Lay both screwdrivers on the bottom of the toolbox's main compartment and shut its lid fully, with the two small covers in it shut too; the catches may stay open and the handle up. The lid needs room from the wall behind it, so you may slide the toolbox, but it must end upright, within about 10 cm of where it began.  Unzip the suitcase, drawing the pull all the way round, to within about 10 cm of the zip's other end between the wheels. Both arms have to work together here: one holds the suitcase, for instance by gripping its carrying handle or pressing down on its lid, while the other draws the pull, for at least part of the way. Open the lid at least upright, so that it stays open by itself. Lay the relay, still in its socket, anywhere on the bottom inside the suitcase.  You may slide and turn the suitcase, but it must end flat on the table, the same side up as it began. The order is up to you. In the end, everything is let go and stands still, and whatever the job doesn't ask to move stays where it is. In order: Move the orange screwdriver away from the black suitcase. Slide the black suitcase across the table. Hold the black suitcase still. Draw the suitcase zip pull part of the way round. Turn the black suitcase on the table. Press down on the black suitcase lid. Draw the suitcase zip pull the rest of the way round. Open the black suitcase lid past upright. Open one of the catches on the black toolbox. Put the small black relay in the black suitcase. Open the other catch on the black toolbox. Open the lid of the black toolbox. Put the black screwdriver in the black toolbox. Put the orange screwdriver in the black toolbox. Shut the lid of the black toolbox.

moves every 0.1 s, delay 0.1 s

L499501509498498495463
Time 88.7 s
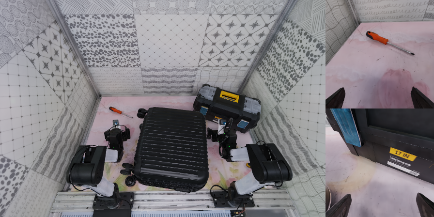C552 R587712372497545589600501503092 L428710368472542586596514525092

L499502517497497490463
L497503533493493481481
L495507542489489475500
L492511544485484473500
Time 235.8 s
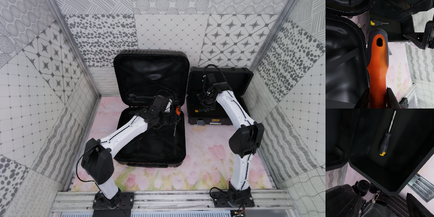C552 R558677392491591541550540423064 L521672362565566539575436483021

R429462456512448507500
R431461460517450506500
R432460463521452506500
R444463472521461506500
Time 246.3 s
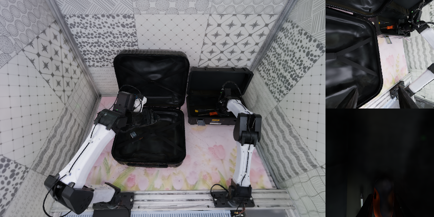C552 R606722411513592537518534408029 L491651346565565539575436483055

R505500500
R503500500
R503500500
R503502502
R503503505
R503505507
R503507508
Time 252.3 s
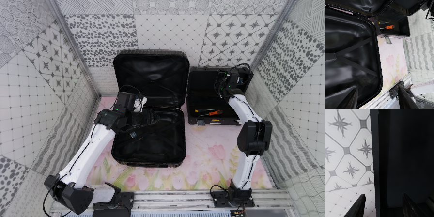C552 R588653437503527596500596473051 L491651346565565539575436483055

R495506530499497502500
R499500525500499501500
R503496520501501501500
R502486511503501501495
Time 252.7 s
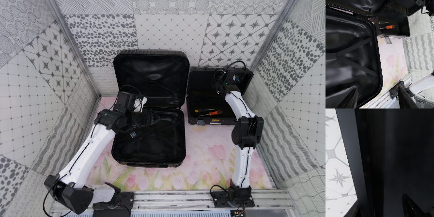C552 R588657446502529596500596471051 L491651346565565539575436483055

R499480505506500501495
R498481501505500501494
R498482501505500501494
R499482501505500501494
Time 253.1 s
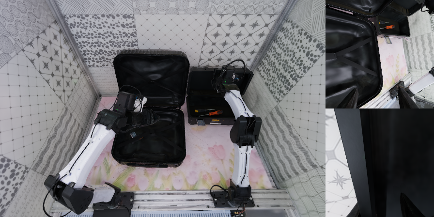C552 R588656447502528596500596472043 L491651346565565539575436483055

R500483501505500501494
R500483501505500501494
R500482501505500501494
R500483501505500501494
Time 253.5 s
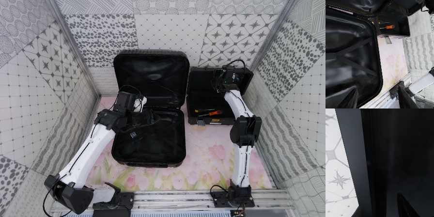C552 R588656447502528596500596472035 L491651346565565539575436483055

R499485500504500501494
R499491500503500501494
R500495499501500501494
R500497499501500500494
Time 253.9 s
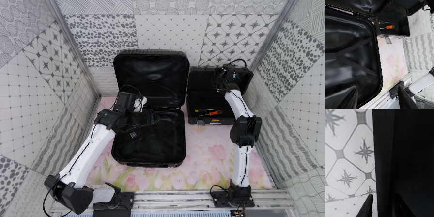C552 R588653447502524597499597476027 L491651346565565539575436483055

R500498499500500500494
R500498499500500500494
R500498499500500500494
R500498499500500500494
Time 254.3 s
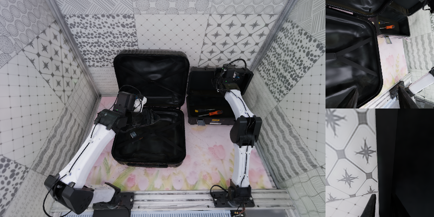C552 R588653447502524597499597476020 L491651346565565539575436483055

R500498499500500500494
R500499499500500500494
R500499499500500500495
R500499499500500500495
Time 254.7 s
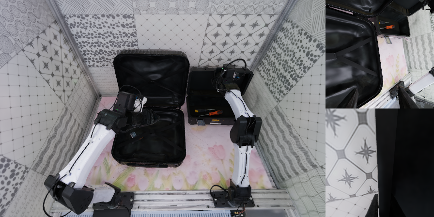C552 R588653447502524597499597476011 L491651346565565539575436483055

R500499499500500500495
R500499499500500500495
R500499499500500500495
hold
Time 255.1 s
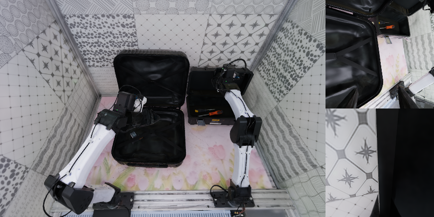C552 R588653447502524597499597476004 L491651346565565539575436483055

hold
R500499496501500500500
R500499493503500500508
R500499485507500500500
R499499479510500500500
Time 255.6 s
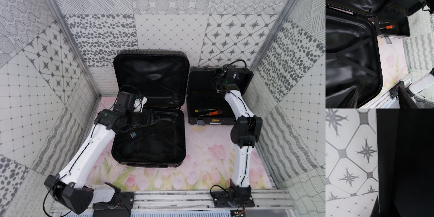C552 R588652446502520598499598480004 L491651346565565539575436483055

R499500472513500500500
R499501469516500500500
R499504463519500499500
R499507459520501499500
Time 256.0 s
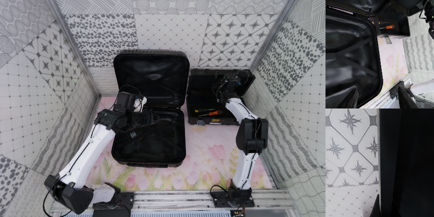C552 R587651435502504600500600496004 L491651346565565539575436483055

R498512454520501499500
R498517450518501499500
R493522450514501500518
R489526451509501500518
